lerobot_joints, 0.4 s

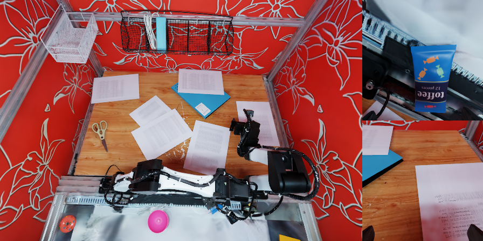R joints 3 82 16 39 10 1, 352 -316 79, 88 -13 -45, -12 -99 6, 95. L joints -94 125 106 -65 1 57, -35 -146 80, -2 -13 -99, -50 86 -10, 86. Camera -121 23 939, 47 0 -88, 3 -100 2
{"right_j1.pos": 3.3, "right_j2.pos": 81.7, "right_j3.pos": 16.1, "right_j4.pos": 38.7, "right_j5.pos": 9.5, "right_j6.pos": 1.2, "right_grip.pos": 99, "left_j1.pos": -93.7, "left_j2.pos": 125.0, "left_j3.pos": 106.4, "left_j4.pos": -64.7, "left_j5.pos": 1.2, "left_j6.pos": 56.8, "left_grip.pos": 90}

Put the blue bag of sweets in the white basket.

{"right_j1.pos": 3.3, "right_j2.pos": 81.7, "right_j3.pos": 16.1, "right_j4.pos": 38.7, "right_j5.pos": 9.5, "right_j6.pos": 1.2, "right_grip.pos": 99, "left_j1.pos": -93.7, "left_j2.pos": 126.1, "left_j3.pos": 107.5, "left_j4.pos": -67.5, "left_j5.pos": 2.0, "left_j6.pos": 57.4, "left_grip.pos": 90}
